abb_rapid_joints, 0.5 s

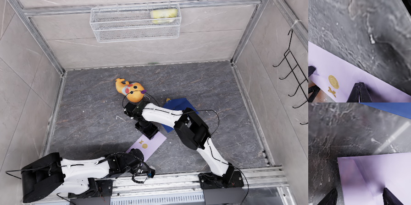R joints 53 131 102 -65 0 97, 255 27 16, -6 -6 -100, -71 -70 9, 62. L joints -69 74 20 -5 -13 61, 128 69 15, 38 -39 -84, -70 47 -54, 0. Camera -116 1 958, 51 -2 -86, -6 -100 -2
T_ROB_R: MoveAbsJ [52.5,131.1,101.7,-65.0,-0.1,97.3], vmax, fine, tool0;
T_ROB_R: g_MoveTo 61.7;
T_ROB_L: MoveAbsJ [-69.2,74.0,19.9,-5.1,-13.3,60.8], vmax, fine, tool0;
T_ROB_L: g_MoveTo 0.0;

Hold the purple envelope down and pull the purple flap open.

T_ROB_R: MoveAbsJ [52.4,131.6,101.7,-64.1,-0.3,96.8], vmax, fine, tool0;
T_ROB_R: g_MoveTo 27.5;
T_ROB_L: MoveAbsJ [-69.1,74.4,19.0,-6.0,-12.4,61.0], vmax, fine, tool0;
